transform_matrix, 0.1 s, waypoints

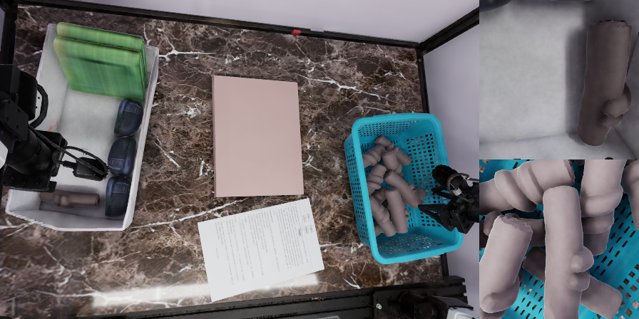R 275 -405 121, 20 21 -96, 65 -76 -3, 58. L 344 440 82, -19 4 -98, -98 11 19, 51. Camera 289 202 702, 13 -22 -97, -2 -98 22
right matrix: 0.732 0.651 0.201 0.275 0.617 -0.759 0.208 -0.405 0.287 -0.028 -0.957 0.121; gripper: 0.058
left matrix: -0.118 -0.975 -0.187 0.344 -0.993 0.111 0.043 0.440 -0.021 0.191 -0.981 0.082; gripper: 0.051

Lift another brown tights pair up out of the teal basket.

right matrix: 0.710 0.658 0.250 0.278 0.621 -0.753 0.219 -0.405 0.333 0.000 -0.943 0.102
left matrix: -0.123 -0.991 -0.050 0.371 -0.989 0.127 -0.070 0.419 0.076 0.041 -0.996 0.132
